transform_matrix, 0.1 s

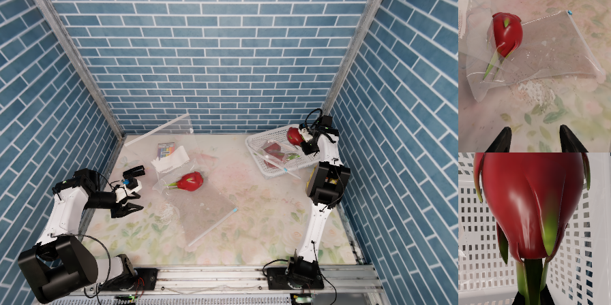R 549 -455 99, 47 1 -88, 31 -94 15, 12. L 231 280 164, 28 -64 -72, -90 -43 2, 50. Camera -126 -62 889, 64 0 -77, -1 -100 0
right matrix: 0.827 0.313 0.467 0.549 0.349 -0.937 0.010 -0.455 0.441 0.155 -0.884 0.099; gripper: 0.012
left matrix: 0.320 -0.904 0.282 0.231 -0.643 -0.426 -0.636 0.280 0.696 0.022 -0.718 0.164; gripper: 0.050

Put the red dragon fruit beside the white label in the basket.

right matrix: 0.841 0.327 0.431 0.547 0.355 -0.935 0.017 -0.452 0.409 0.139 -0.902 0.077; gripper: 0.006
left matrix: 0.320 -0.905 0.281 0.231 -0.643 -0.426 -0.637 0.280 0.696 0.023 -0.718 0.164
